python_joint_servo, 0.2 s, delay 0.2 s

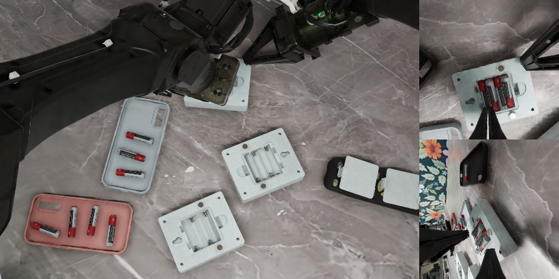R joints 19 133 95 -39 -56 2, 401 -27 47, -16 83 -54, 29 -49 -82, 0. L joints -38 113 79 -35 -6 -17, 358 41 54, 33 -13 -93, -36 -93 0, 5. Camera 11 13 723, 35 3 -94, 1 -100 -3
right.servo_j([0.324, 2.328, 1.664, -0.685, -0.980, 0.043])
right.gripper.move(0.000)
left.servo_j([-0.671, 1.973, 1.375, -0.611, -0.102, -0.297])
left.gripper.move(0.005)

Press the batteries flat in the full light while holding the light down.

right.servo_j([0.320, 2.386, 1.652, -0.687, -0.957, 0.045])
left.gripper.move(0.003)
